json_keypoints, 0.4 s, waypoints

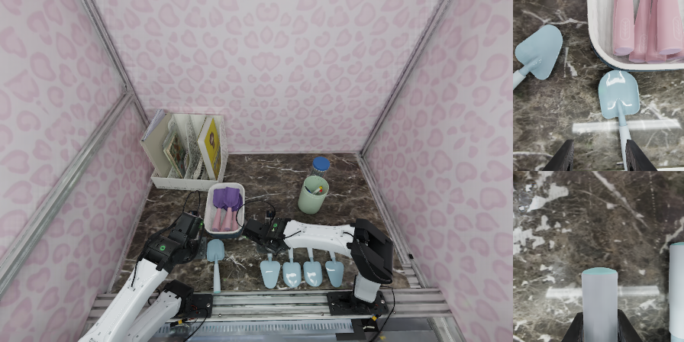R 195 -2 61, 30 1 -96, -2 -100 -1, 23. L 162 255 140, 40 -6 -92, -2 -100 6, 44. Camera -119 60 894, 64 -2 -77, -2 -100 1
{"right": {"points": [159.1, -3.5, 175.1, 195.0, 18.9, 60.9, 194.3, -23.8, 60.2]}, "left": {"points": [114.9, 262.0, 250.2, 161.7, 222.7, 142.1, 163.2, 286.6, 138.4]}}

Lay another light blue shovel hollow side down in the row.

{"right": {"points": [161.8, -1.0, 138.8, 204.1, 5.6, 26.2, 204.2, -14.4, 26.9]}, "left": {"points": [98.5, 276.2, 239.1, 129.8, 253.4, 121.0, 124.3, 317.3, 124.8]}}
